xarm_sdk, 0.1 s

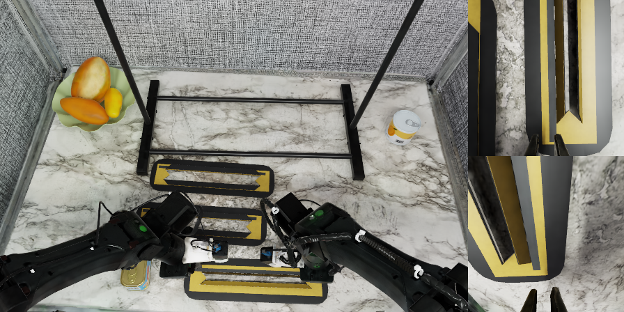R 166 -214 43, 0 -19 -98, 100 -9 2, 12. L 174 53 44, -1 -43 -90, -100 4 -1, 12. Camera -42 -30 893, 50 0 -87, 1 -100 0
right.set_servo_cartesian([166.5, -214.1, 43.2, 179.0, 10.9, 84.8])
right.set_gripper_position(110)
left.set_servo_cartesian([173.9, 52.8, 43.6, -179.6, -25.5, -92.6])
left.set_gripper_position(108)

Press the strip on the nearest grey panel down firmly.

right.set_servo_cartesian([156.8, -220.0, 53.9, 184.7, 6.5, 74.2])
right.set_gripper_position(31)
left.set_servo_cartesian([168.8, 50.8, 52.3, -180.5, -21.5, -91.8])
left.set_gripper_position(30)
